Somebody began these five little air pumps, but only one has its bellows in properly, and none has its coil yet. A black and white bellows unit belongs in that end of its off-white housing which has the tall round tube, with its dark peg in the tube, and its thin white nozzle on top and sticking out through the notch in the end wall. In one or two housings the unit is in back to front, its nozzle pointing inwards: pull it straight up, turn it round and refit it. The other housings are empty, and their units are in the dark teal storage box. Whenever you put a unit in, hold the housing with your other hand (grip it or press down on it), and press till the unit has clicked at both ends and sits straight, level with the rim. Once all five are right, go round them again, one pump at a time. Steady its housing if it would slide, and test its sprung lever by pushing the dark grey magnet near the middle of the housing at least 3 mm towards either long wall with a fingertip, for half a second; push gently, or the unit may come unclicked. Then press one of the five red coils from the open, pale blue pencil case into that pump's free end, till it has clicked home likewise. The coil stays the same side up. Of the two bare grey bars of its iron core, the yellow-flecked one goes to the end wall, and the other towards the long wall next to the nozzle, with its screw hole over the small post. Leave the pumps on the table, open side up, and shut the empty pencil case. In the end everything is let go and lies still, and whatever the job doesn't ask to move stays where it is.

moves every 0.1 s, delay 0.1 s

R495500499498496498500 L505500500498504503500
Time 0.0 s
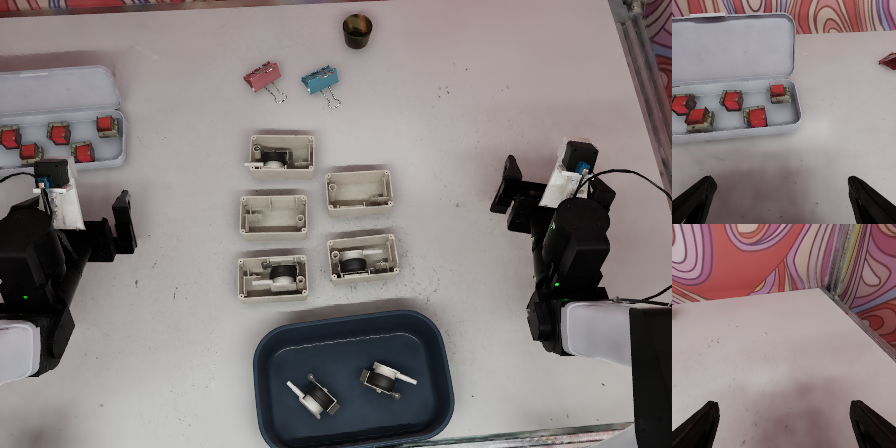C568 R581695352514531594599501485094 L426701343499546589600501500093

R490501497495492495500 L509499500497508505500
R481501493489485490500 L519497500493516510500
R474500489485479486500 L528492501491524514500
R466502485481472483500 L538487502488532518500
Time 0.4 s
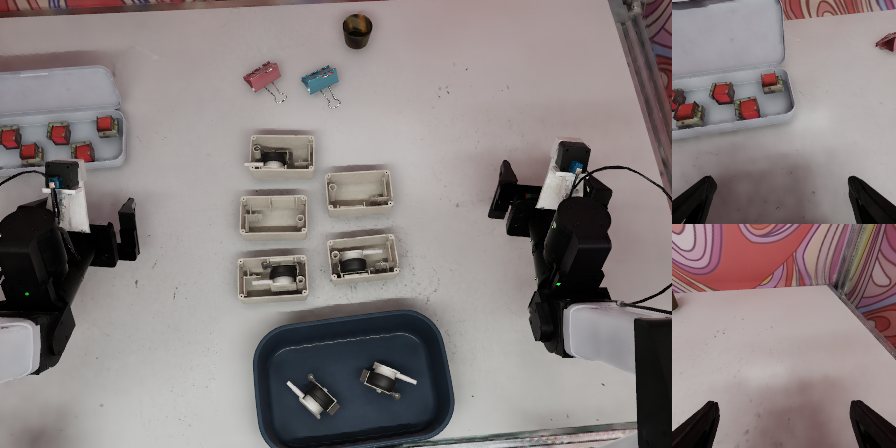C568 R579696350509535593600495492094 L428703343503552585600506493093

R460505483477466481500 L544491498485538521500
R454510479474461480500 L548497492481544522500
R452513474473458480500 L550502486479548522500
R448515467473453481484 L552505483479552521500
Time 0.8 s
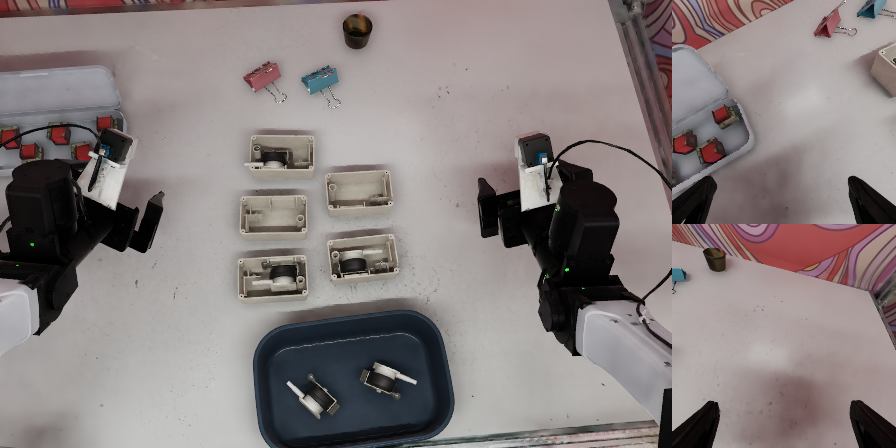C568 R568693347489550586595478524094 L441696347521563575588521458093

R445516462472449483484 L554509479478556519500
R441513458474443486491 L555509476478558515460
R437511454474438490500 L555506474479560512460
R433514448474436495500 L555503473481559506460
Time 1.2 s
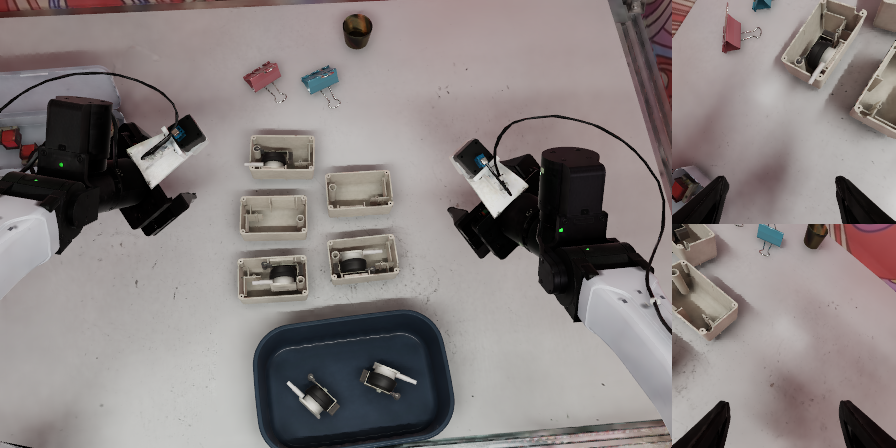C568 R553693341464570562567473569078 L458695349540579547550524417065

R431515443474434500500 L553501471482559502479
R433513443476443504500 L549499469482555498488
R437509447478452506500 L546497469482551495500
R445505457483469505500 L539496468483543493500
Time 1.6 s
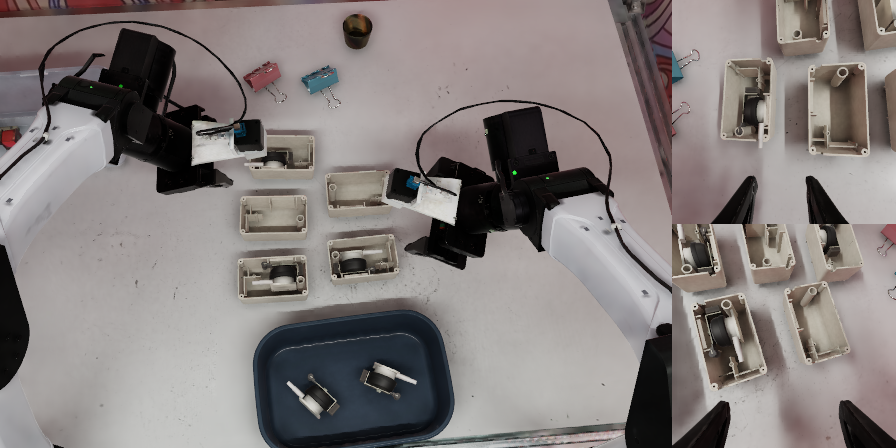C568 R535696333445580523519486597078 L473695350550585515504515401034

R453501469487481504500 L533495468483537492500
R467499477491491503500 L522496470484527494500
R477498484492496502500 L514496473485519495500
R487498489493499502500 L506496475487511497500
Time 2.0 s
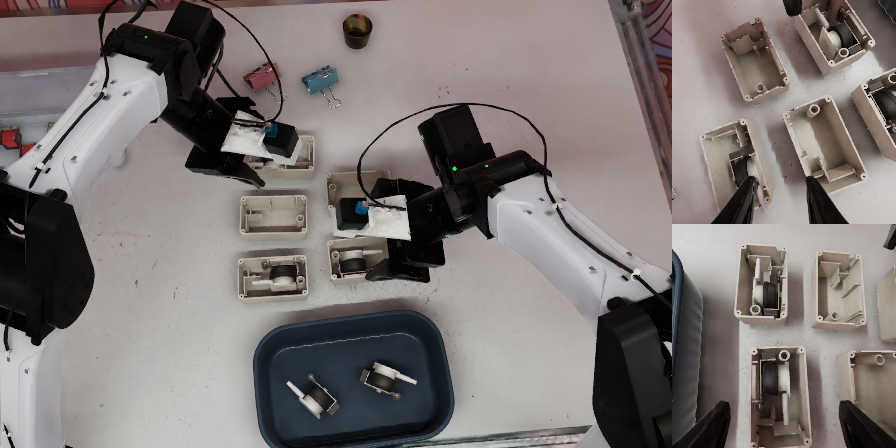C568 R519698323440580499491495599078 L486695348554583486464508407034

R492498492493500502500 L502496478489506498500
R495498494494500502500 L501496482491503498500
R496498494494500501500 L502497486492502498500
R496498494494500501500 L503497488493502497500
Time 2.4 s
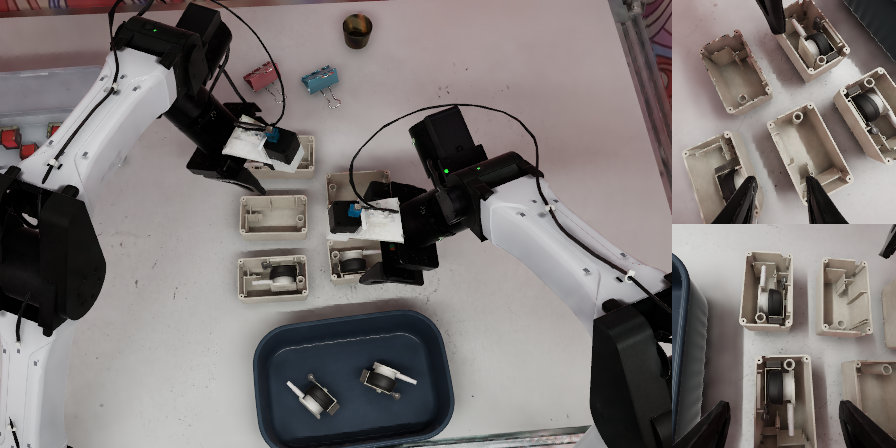C568 R517698323440580498491496599078 L487694345553582479459504409034

R496499494494500501500 L503497489493501497500
R497500493495500501500 L502498491494501498500
R498500493496500501500 L501499494496500499500
R499500495 L501499496
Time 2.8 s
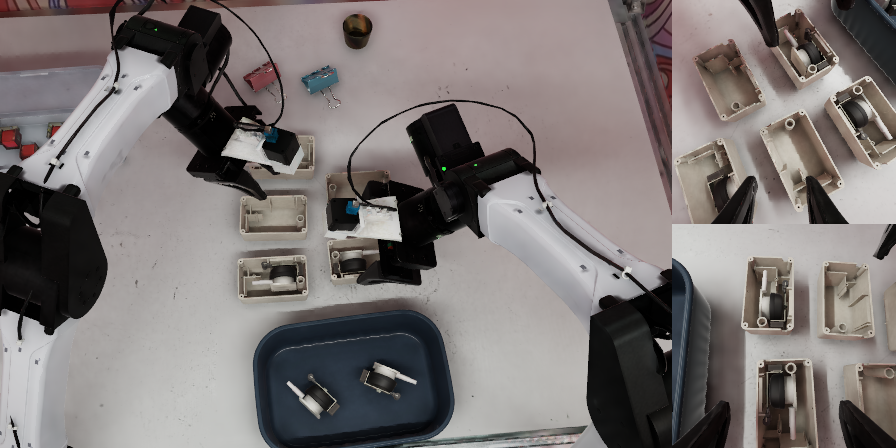C568 R517698322439579496491499600078 L487694343555580475458500409034

R500500497
hold
hold
hold
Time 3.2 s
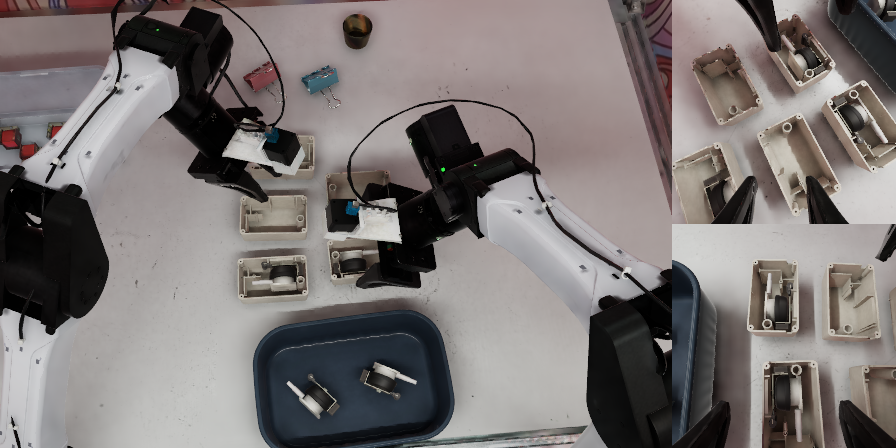C568 R516697321439579494491501600078 L488693343555579474458499409034

hold
R501503501
R502506502501498500500
R504512504
R505518506502497500500
R505524507502496500500 L499499502
R506527506502496500500 L500499502
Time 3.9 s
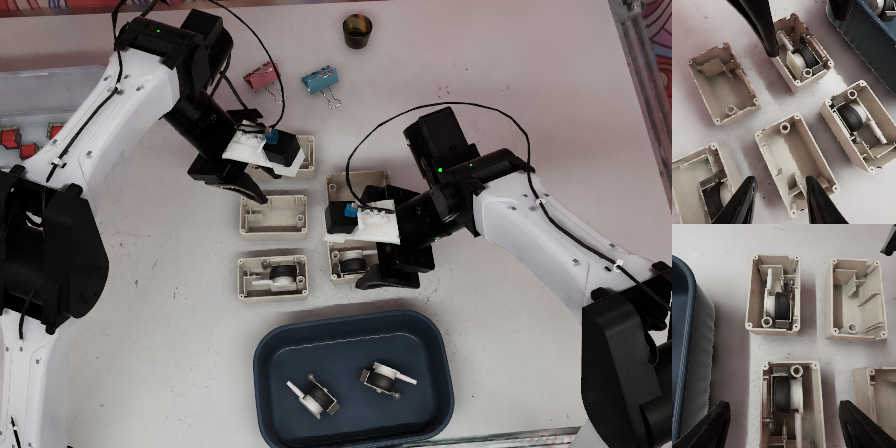C568 R516700321439579493489501599078 L487694342555579473458499409034

R506527504502498500500 L500499502
R506524502 L500499502
R504517501502499500500 L500499502
R503513502 L499499501
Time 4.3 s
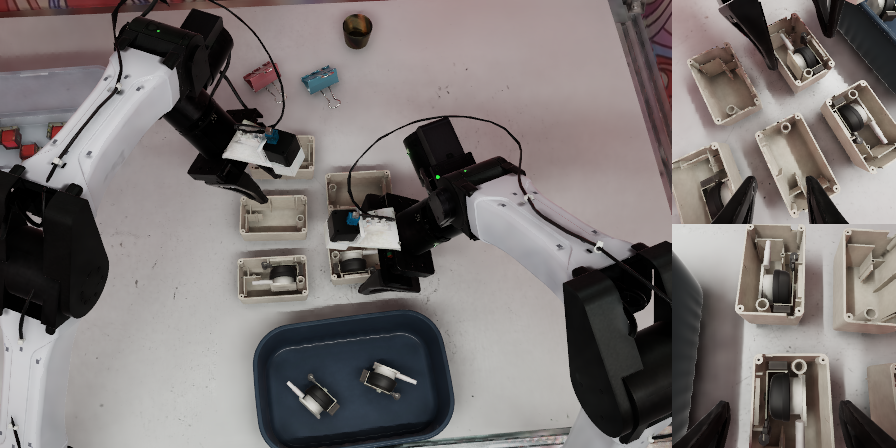C568 R517707322440579491488502599078 L488694342555579473458499409034

R503509502
R504507501
R504506500
R504506500
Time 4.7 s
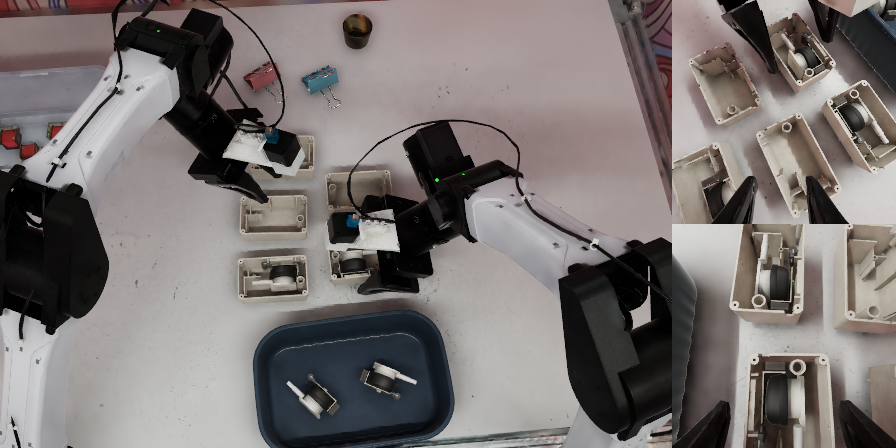C568 R517709322439579492488501599078 L488694342555579474458499409034

R504506500
R504505500
R504505500
R502503500
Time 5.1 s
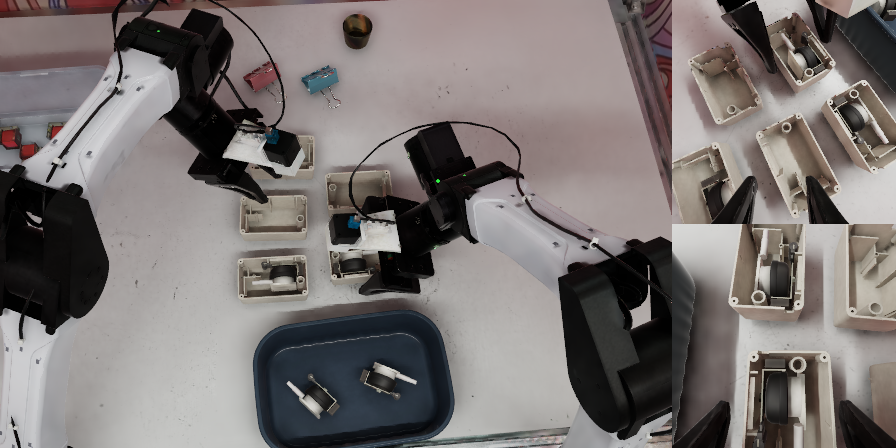C568 R518710322439579492487500599078 L488694342555579473458499409034

hold
hold
L500498500
L500498500
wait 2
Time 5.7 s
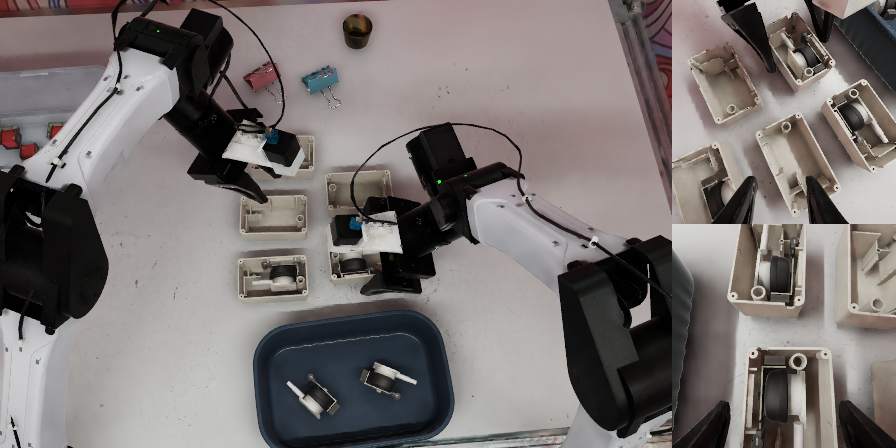C568 R518710322439579492487500599078 L487694342555579474458499409034

hold
hold
hold
R500500500499500500470
R500500500499500500470
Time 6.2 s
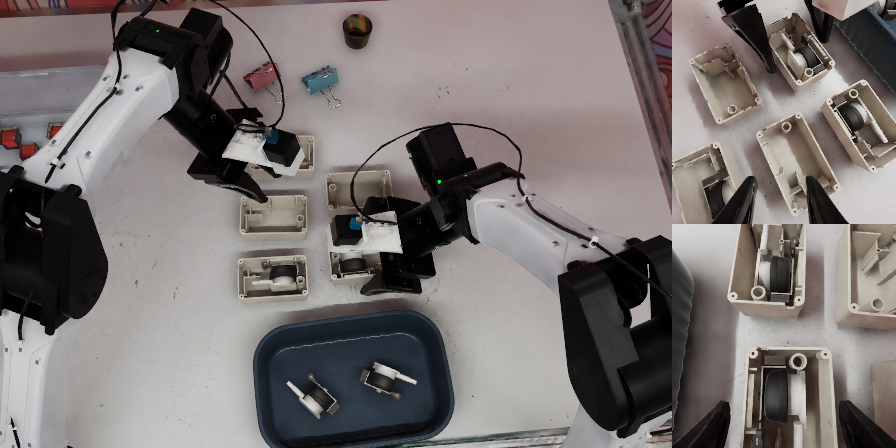C568 R518710322439579492487500599078 L487694342555579474458500409034

R500500500499500500485
R500500499499500500493
R500500499499500500493
R500500499499500500493
R500497499
R500494499
R500489500
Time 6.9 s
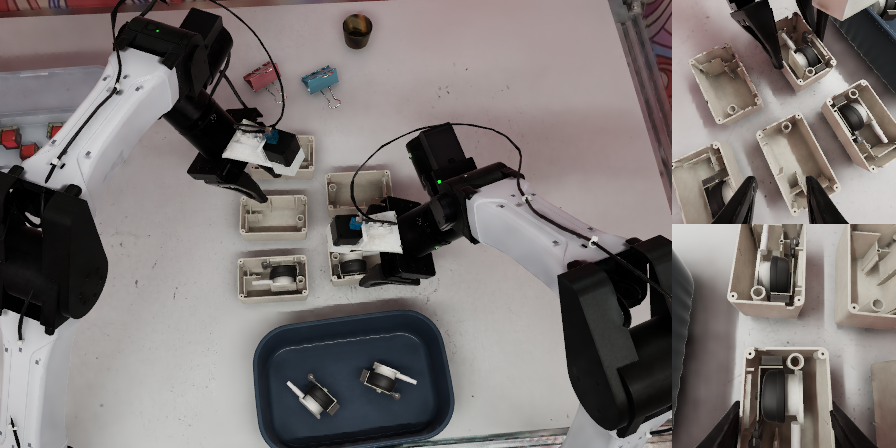C568 R518710322439579492487500599056 L487694342555579474458500409034

R500485500
R501478503501501500490
R501472507502503501490
R507469514506511502490
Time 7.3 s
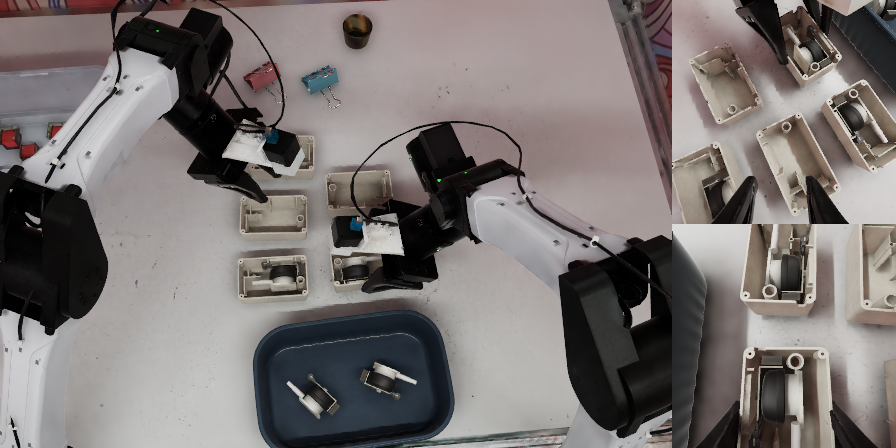C568 R519710320441580488487505599056 L487694342555579474458500409034

R515467520509519502490
R530475521510531502490
R541487520510540502490
R542501516507540501490
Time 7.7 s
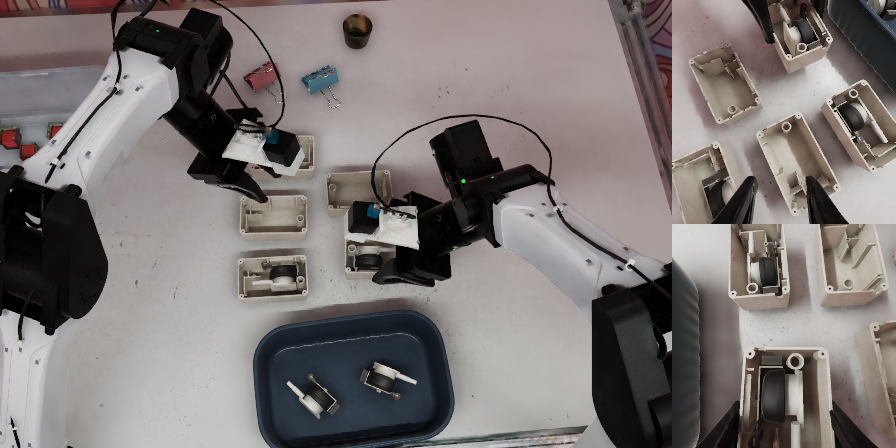C568 R523705322439580498501504600055 L487694342555579474458500409034

R536506516507536501490
R521502519508525501490
R511498518509516501490
R508499515506510499490
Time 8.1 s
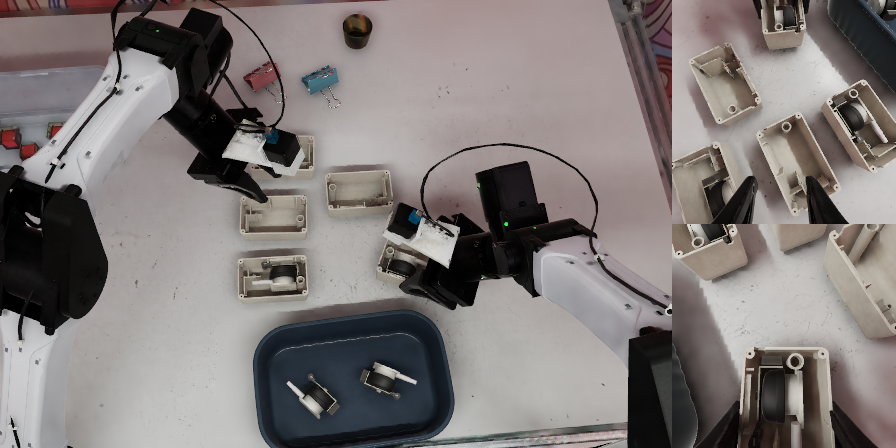C568 R535710321442580517535506593056 L487694342555579474458500409034

R507500510505507498490
R507500508504505498490
R506500507504504498490
R506500506503504498490
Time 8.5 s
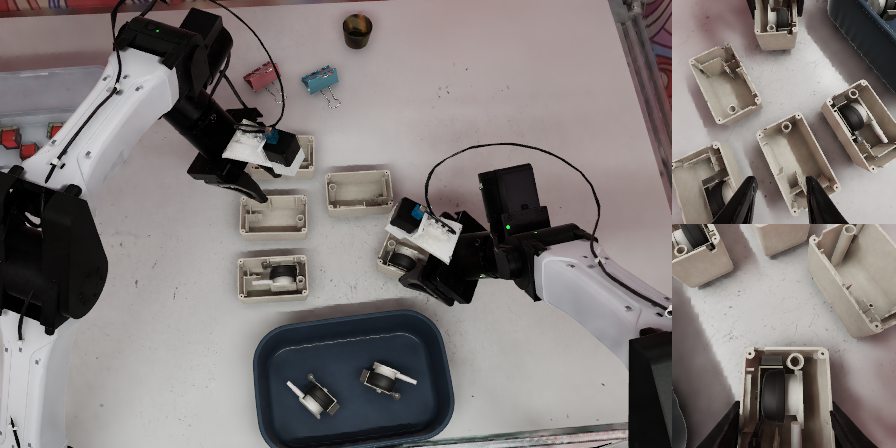C568 R535710322442579521539504592056 L487694342555579474458500409034

R506500505503503498490
R506500505503503498490
R506500505503503498490
R505500504503503498490
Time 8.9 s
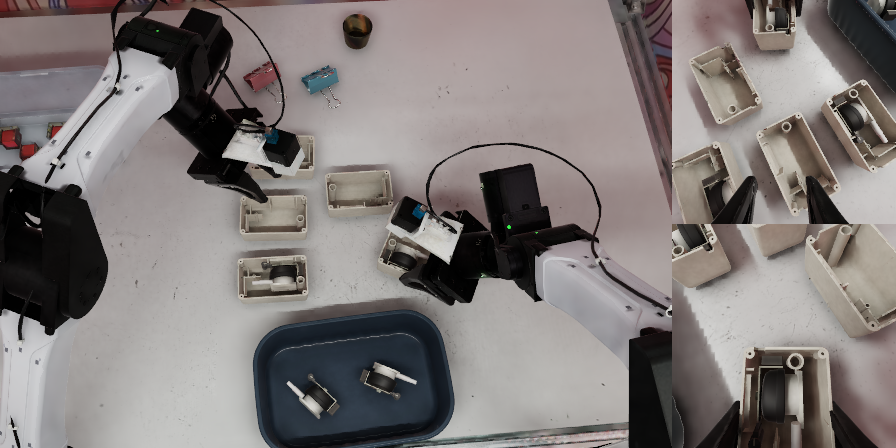C568 R536710323442579521539504592056 L487694342555579474458500409034

R504500503502502498490
R503500502501502498490
R503500501
R502500500
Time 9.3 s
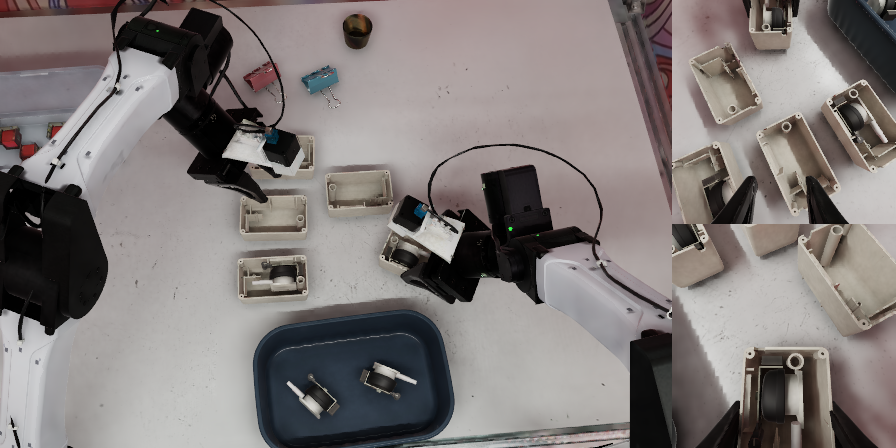C568 R536710324443579524541502591056 L487694342555579474458500409034

hold
hold
hold
hold
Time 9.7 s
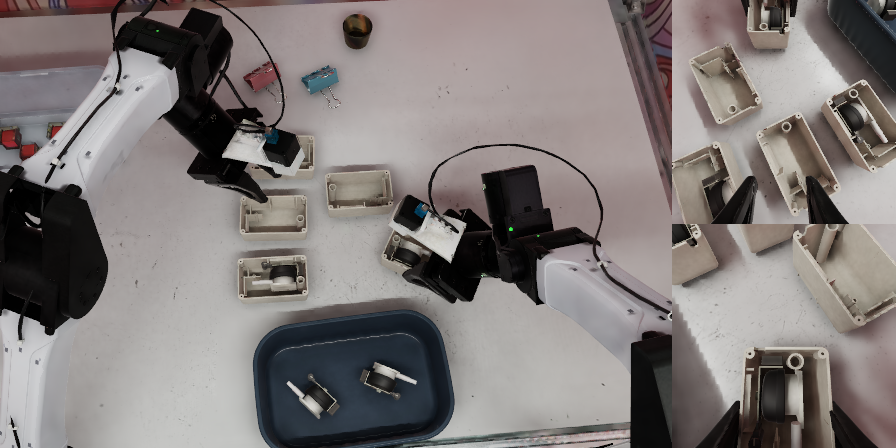C568 R537710324445579525542501591056 L487694342555579474458500409034

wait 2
R498497500501499502523
R496494501502498503523
R496488503507497510516
R496480506513496517500
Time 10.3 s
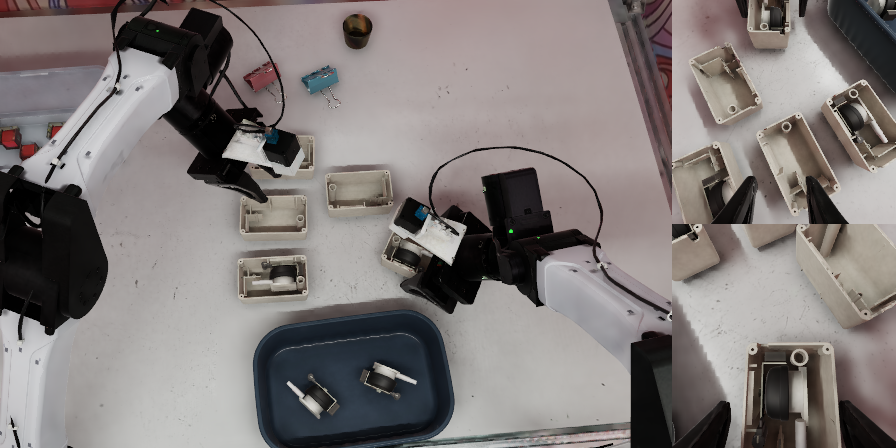C568 R537711323445580524542502591077 L487694342555579474458500409034

R500476505519495526500
R502472505525493532500
R503474505527492533500
R503475505528492532500
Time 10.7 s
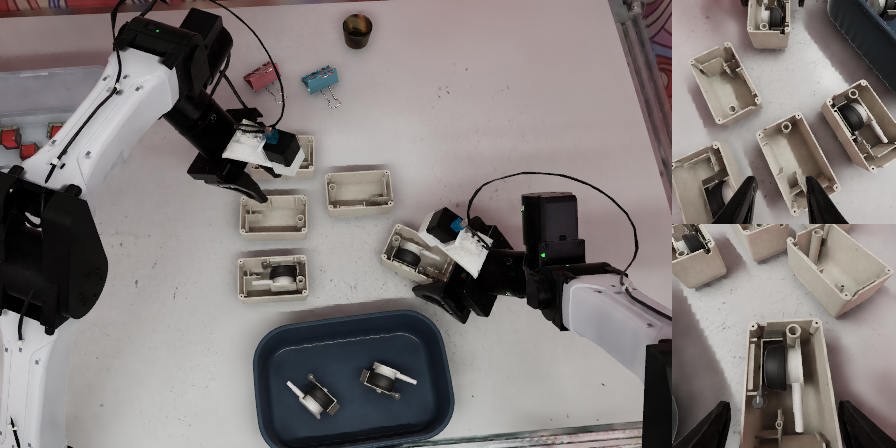C568 R541711321434568531546504589077 L487694342555579474458499409034

R501478505527491528500
R502482503524492525500
R501483502520493521500
R501485502518494517500
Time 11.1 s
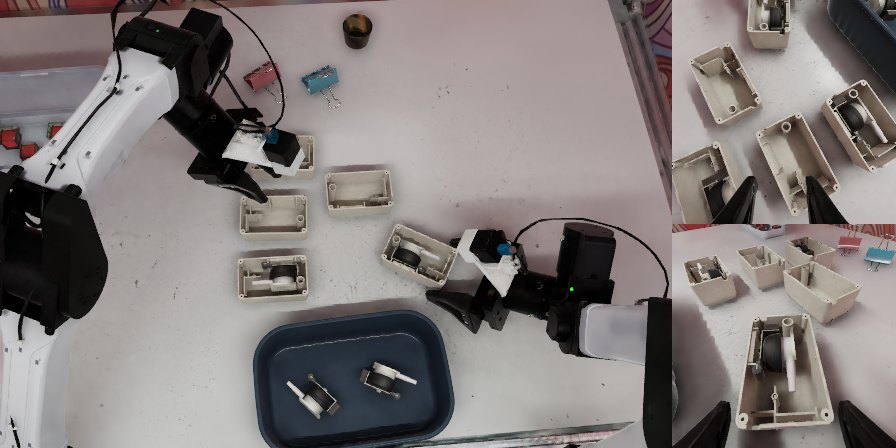C568 R546711320418540541546504589077 L487694342555579474458499409034

R500488501513495513500
R499491500509496510500
R498490501507496506500
R497490501506496504500
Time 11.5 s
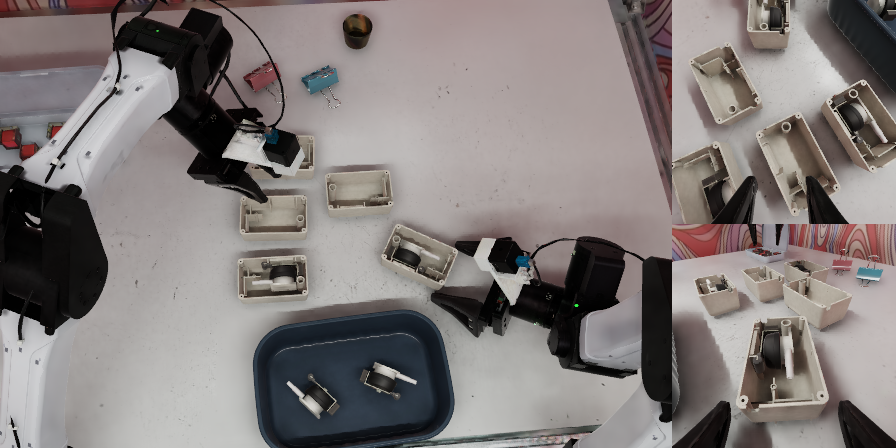C568 R547711320414528543546504589077 L487694342555579474458499409034

R497491501506496503500
R497492501505496503500
R497493501505496503500
R497494500504496503500
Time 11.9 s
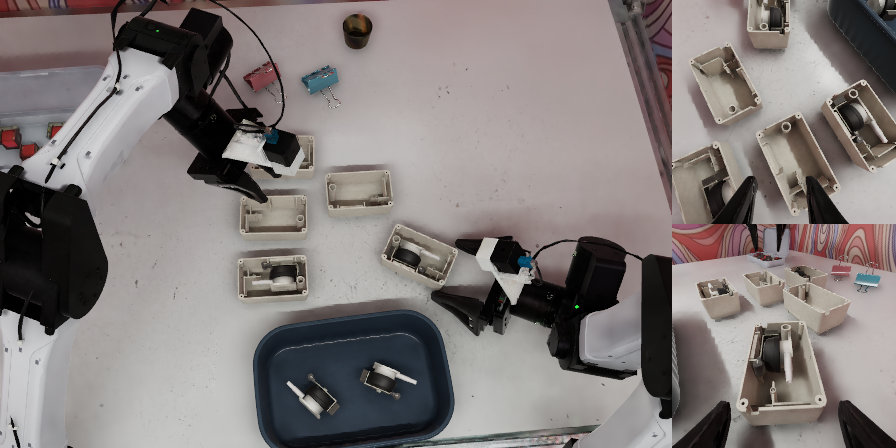C568 R547710320414526543545503589077 L487694342555579474458499409034

R498496500503497502500
R499496501503498501500
R500497502
R500499502
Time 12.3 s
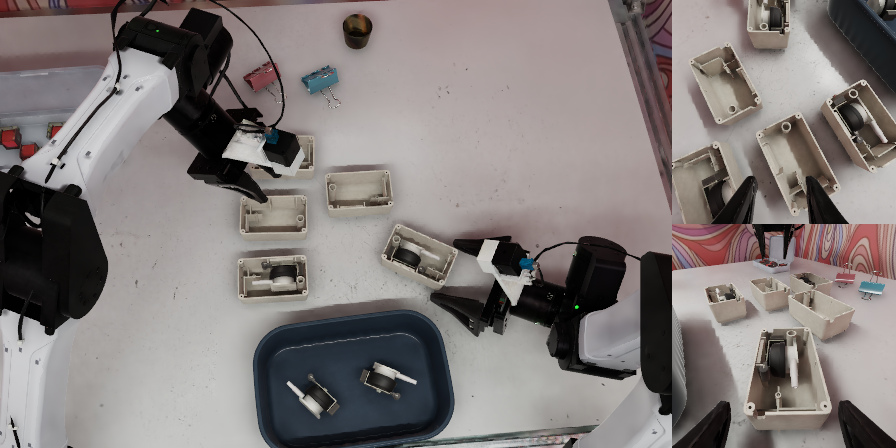C568 R546709319412523541543502590077 L487694342555579474458499409034

R501500503
R501500502
hold
hold
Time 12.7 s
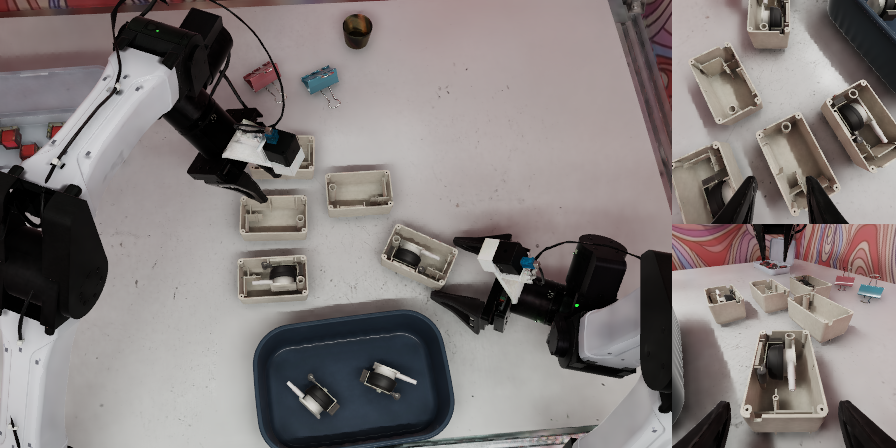C568 R546709320412522541542501591077 L487694342555579474458499409034

hold
hold
R500501500499500500471 L508501500
R500501500499500500471 L516503499501499499500
R500501500500500500484 L533506494
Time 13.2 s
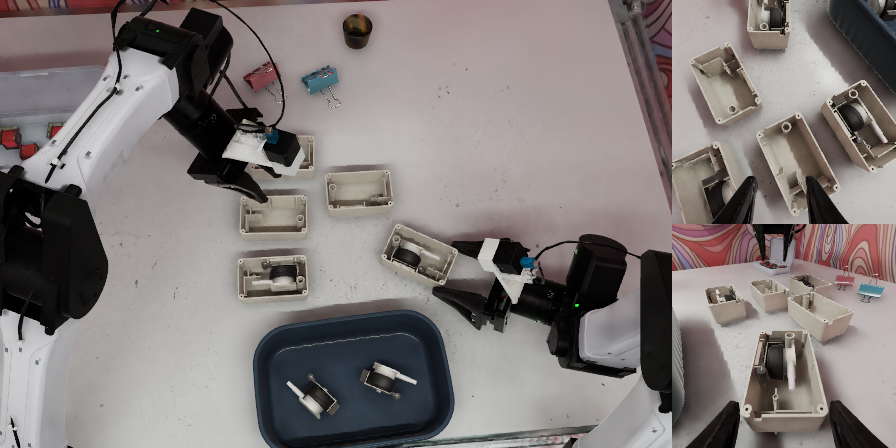C568 R546709320412523541542501591060 L488694342555579474458499409034

R500500500500500500493 L547509489502498499500
R500501500500500500493 L561512481
R500501500500500500493 L569512478501497499500
R500502500 L571510479502496498500
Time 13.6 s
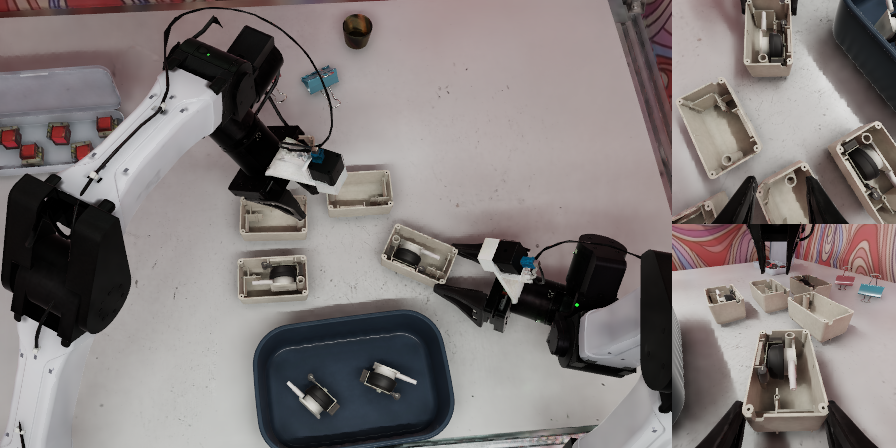C568 R546709320412523541542501591056 L503697336554580472456498410034

R500502500 L571511480501496499500
R500502500 L563514482500495500500
R500502500 L558518485500496500500
R500502500 L544521492500496501500
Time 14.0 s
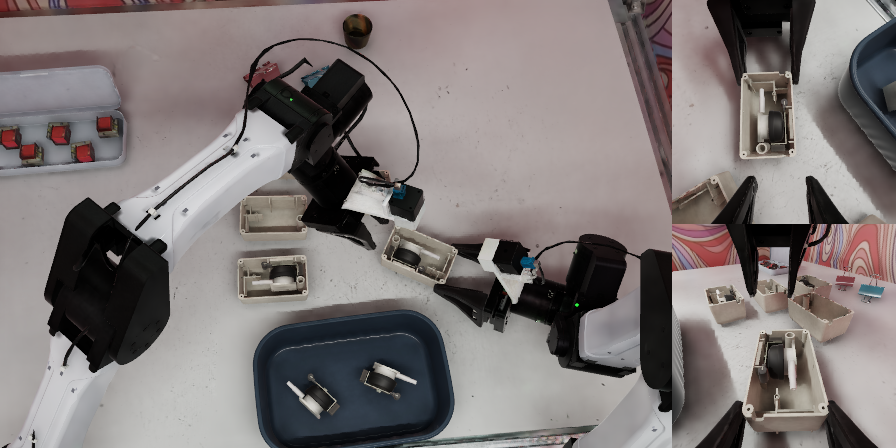C568 R546709320412522541542501591056 L525697326554579472455500411034

R500502500 L532522496499497501500
R500502500 L518518503500497501500
R500502500 L509515508500497500500
R501502500 L505513508
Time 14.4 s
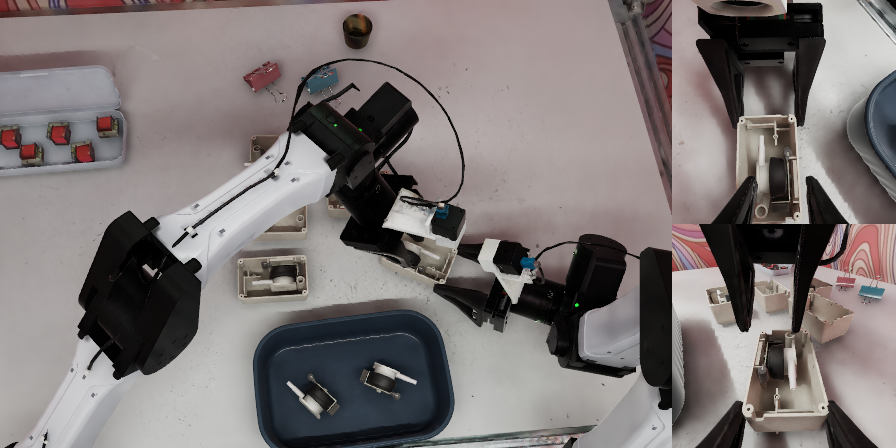C568 R546709320411522541542501591056 L534699322554579472456498410034

R501502500 L505513507
L505513507
L505513507
L504512506
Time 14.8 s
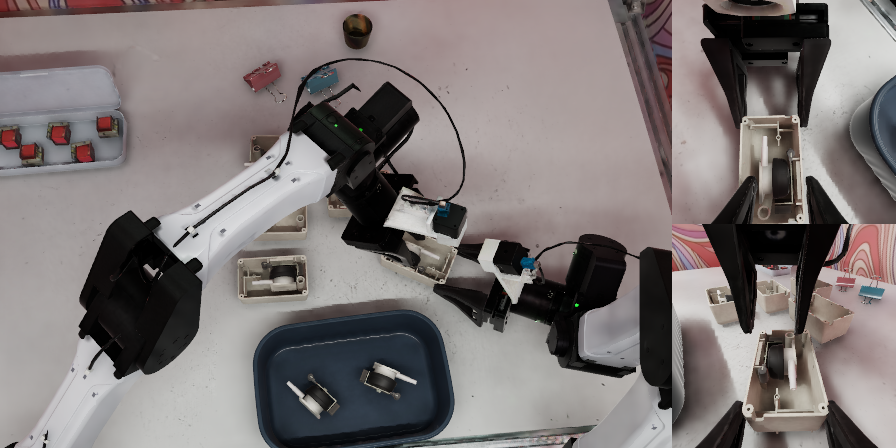C568 R546709320411522541542501591056 L535700323554579472456498410034

L502508504
L501503503
L500499502
hold
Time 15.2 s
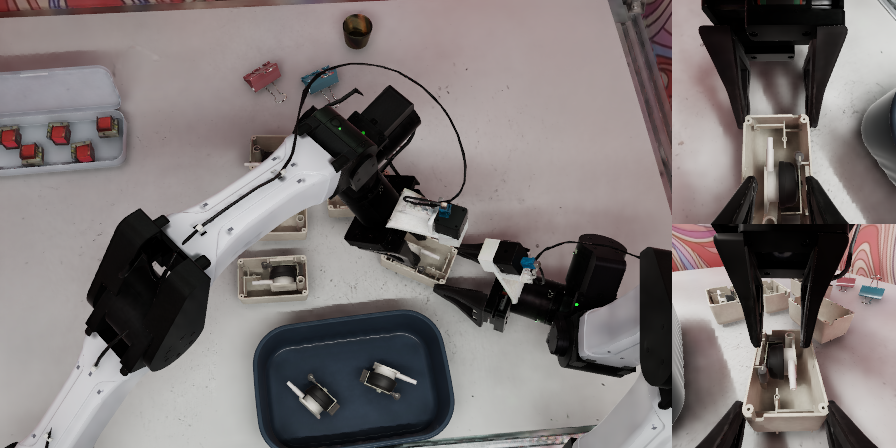C568 R546709320411522541542501591056 L536702324555579473457499410034

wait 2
L499500501
L499501502501499500500
L499502502501498500500
L498502502
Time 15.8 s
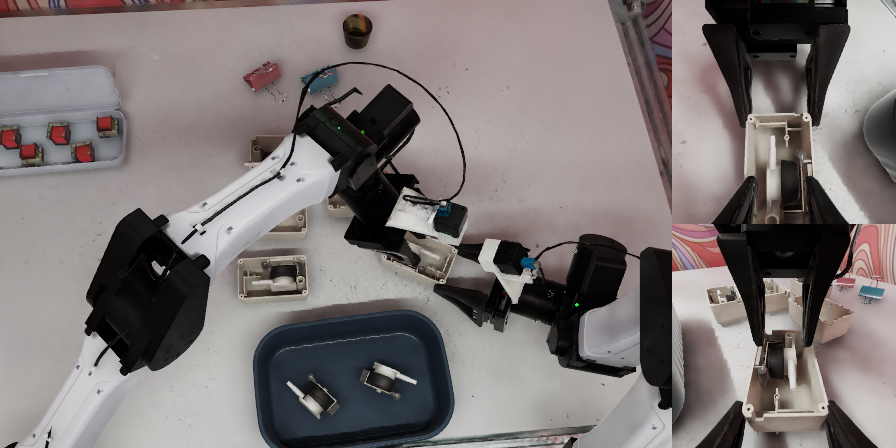C568 R546709320411522541542501591056 L536702325555579473457499410034

L496503500499498501500
L495501500
L496500499
L497500497
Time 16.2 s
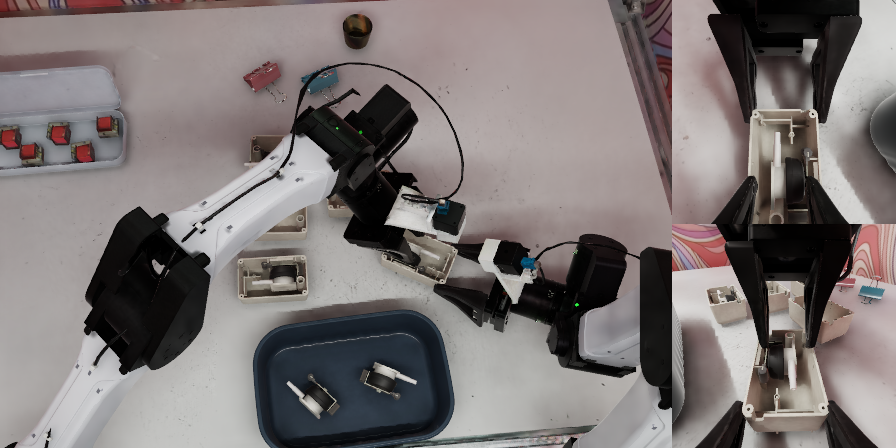C568 R546709320411522541542500591056 L535704326555579475459499409034

L498499497
L498499497
L499497497
L499496498
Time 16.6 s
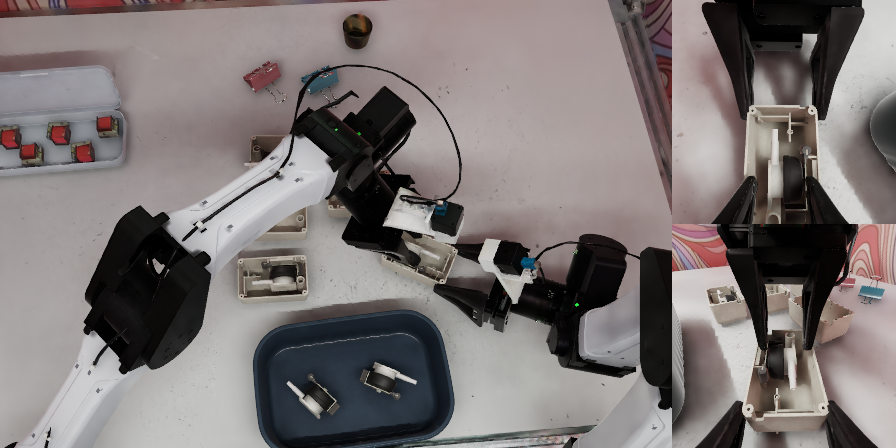C568 R546709320411522541542500591056 L535705325554580474459498409034

L500495499
L501493500
L501492500
L501493500
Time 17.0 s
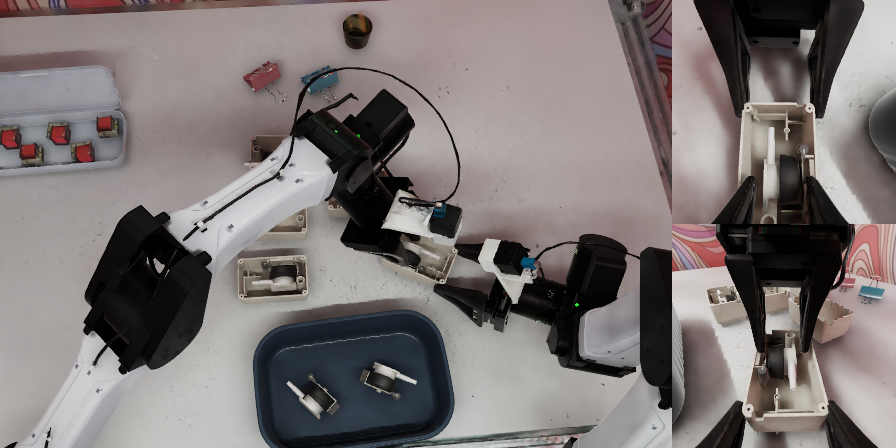C568 R546709320411522541542500591056 L534705325554580474459497409034

L501495500
hold
hold
hold
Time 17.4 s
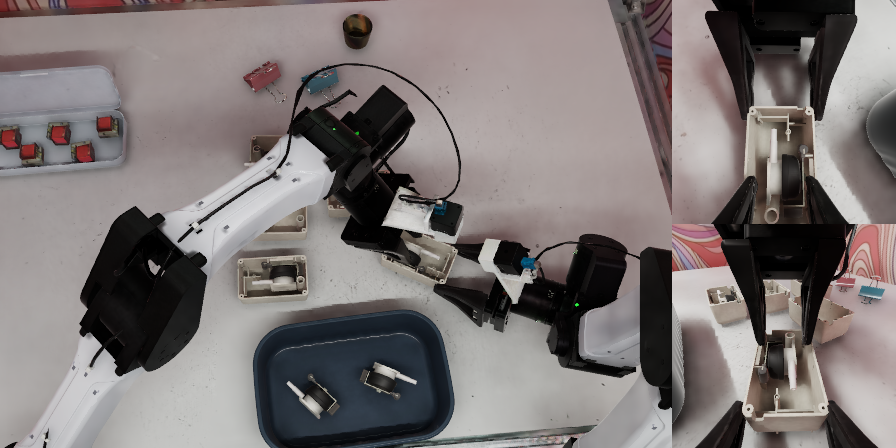C568 R546709320411522541542500591056 L534703325555580475459499409034

L500502499
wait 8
L501502500
L501503500500499500500
L501507501
L501510501
L502510501
L502511501
L501511501
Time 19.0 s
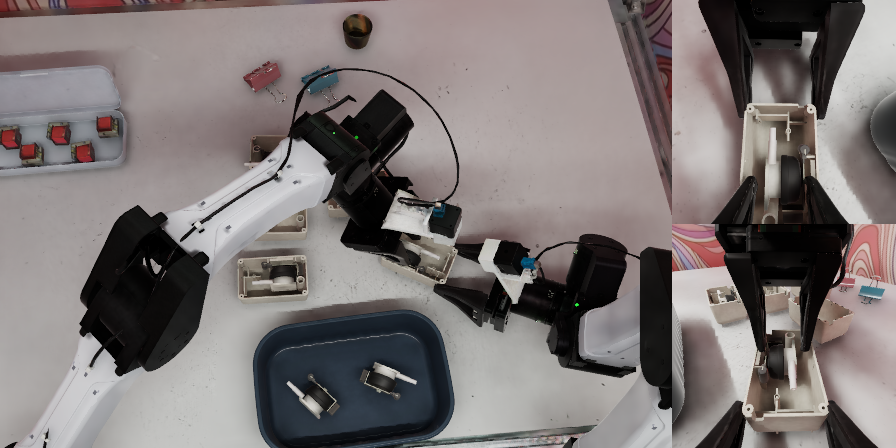C568 R546709320411522541542500591056 L534706325555580475460498408034

L500509501
L500507501
L500505500
L499504500
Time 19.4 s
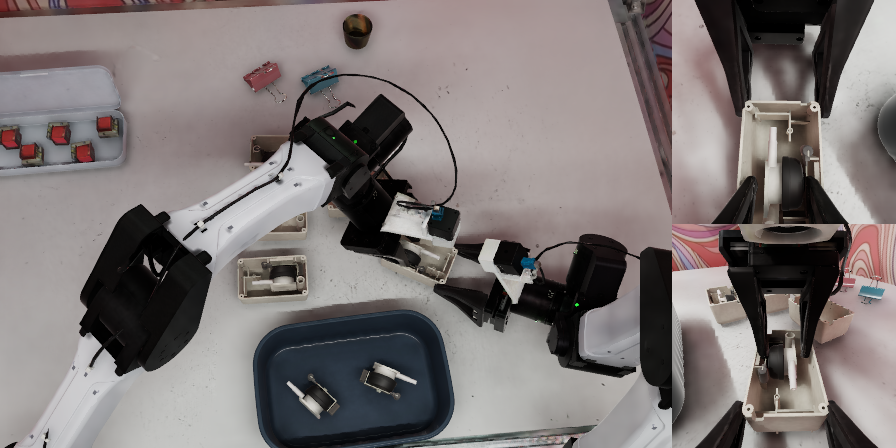C568 R546709320411522541542500591056 L534707325556579475460499408034

L499504499
L499504500
L499503499
L499503500
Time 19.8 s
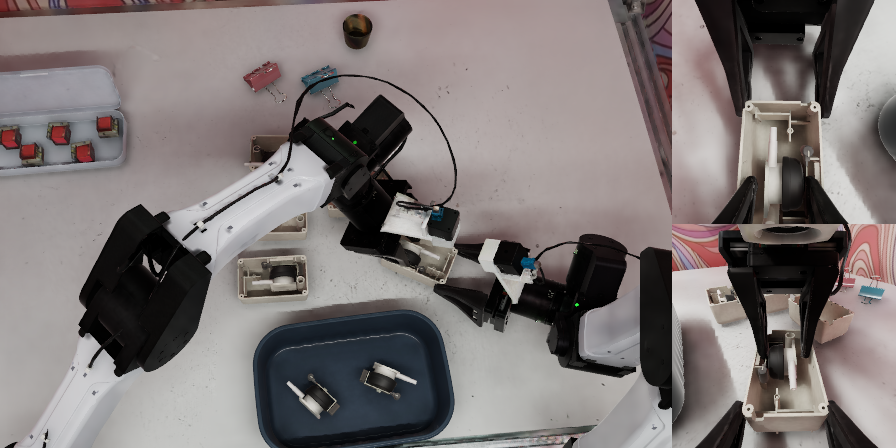C568 R546709320411522541542500591056 L534708325556579475460500408034

L499503499
L499503500
L499503500
L499503500
L499503499
L499503499
L499503499
L499503500499500501482
L499503500499500501482
L500502501500500501489
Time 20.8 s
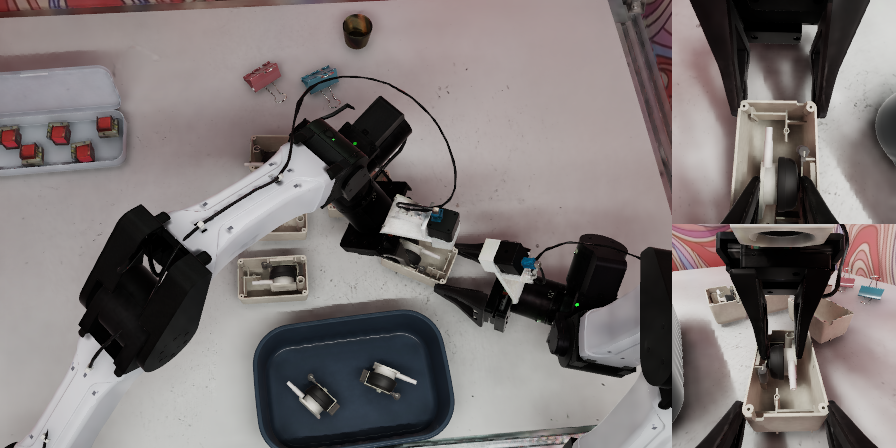C568 R546709320411522541542500591056 L534708325556579475460499408024

L500502499500501501494
L500502500500500501494
L500500500500500500494
L500500500500500500504
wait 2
R500502500
R500503500500501499490
R501509499497502498490
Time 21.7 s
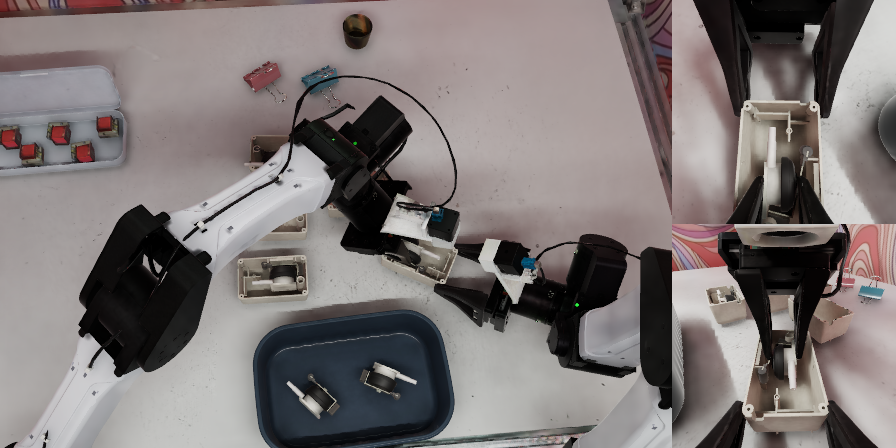C568 R546709320411522541542500591056 L535708325556579475460499408021

R502516498494504497490
R503522497491505497490 L500499500
R504529495487507496490
R505532493485507495490 L500497500
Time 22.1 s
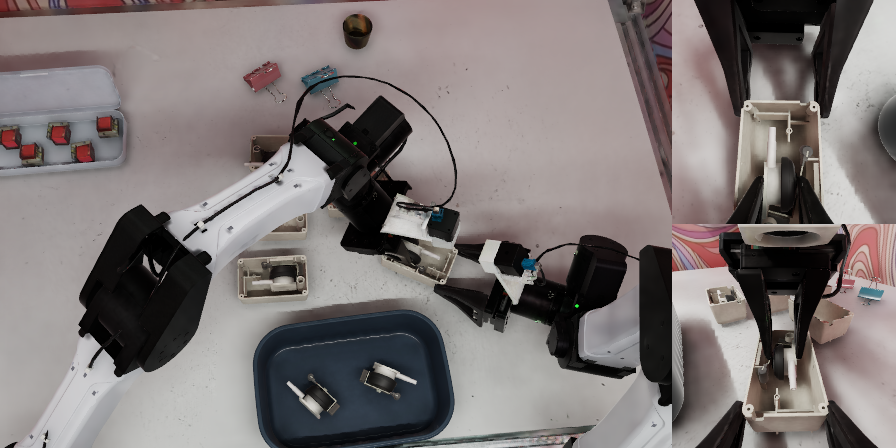C568 R546709320411521541542500591055 L535708325556579475460499408021

R505534492483508495490 L500495500
R505534493483508494490 L501493500
R505534492484508494490 L501490501
R506533494484508494490 L501488501
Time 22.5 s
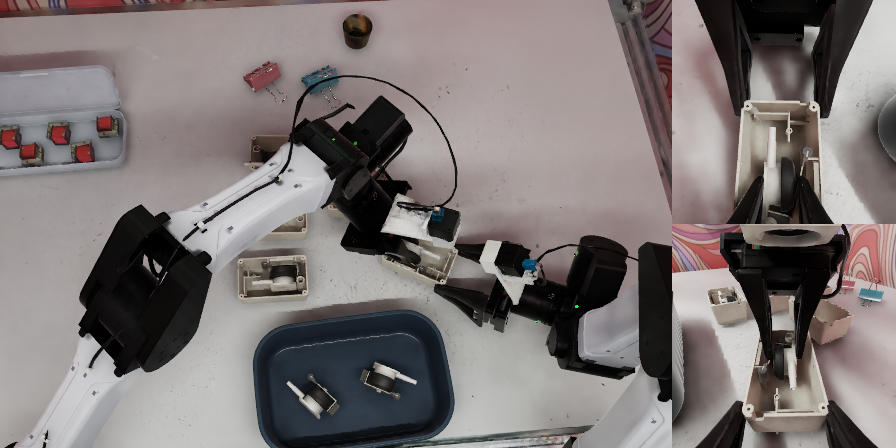C568 R546709320411520541541500591055 L535708325556579475461499408021

R506533494484508494490 L501485500
R506533494484509494490 L502482499
R506534493483509494490 L502479499
R506533494484509494490 L502475499
